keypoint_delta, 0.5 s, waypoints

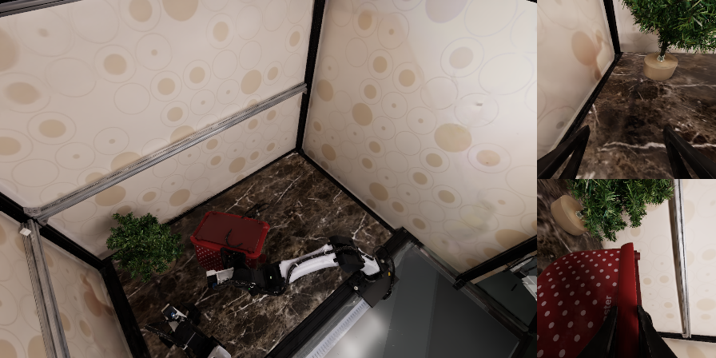R -161 912 349, -69 20 70, 9 -93 36, 25. L -340 1037 160, -74 44 51, 60 11 79, 95. Camera 1133, 0 80 61, 100 -1 0

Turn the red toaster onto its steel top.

R491551494519462530512506507 L500500500500500500500500500
